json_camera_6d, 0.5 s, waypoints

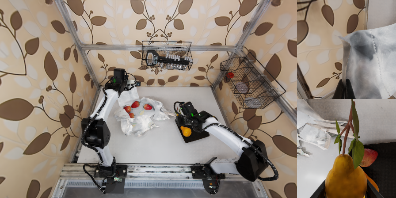R 221 146 846, -14 18 97, 98 -10 16, 51. L -163 -133 876, 4 -32 95, -8 94 32, 2. Camera 890, 0 -62 -78
{"right": {"position": [0.221, 0.146, 0.846], "rotation": [-0.130, -0.979, 0.160, 0.982, -0.105, 0.156], "gripper": 0.051}, "left": {"position": [-0.163, -0.133, 0.876], "rotation": [0.996, 0.089, -0.010, -0.081, 0.944, 0.319], "gripper": 0.002}}

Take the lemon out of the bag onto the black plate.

{"right": {"position": [0.375, 0.149, 0.882], "rotation": [0.206, -0.919, 0.337, 0.976, 0.172, -0.131], "gripper": 0.030}, "left": {"position": [-0.163, -0.133, 0.876], "rotation": [0.995, 0.096, -0.008, -0.088, 0.944, 0.319], "gripper": 0.000}}
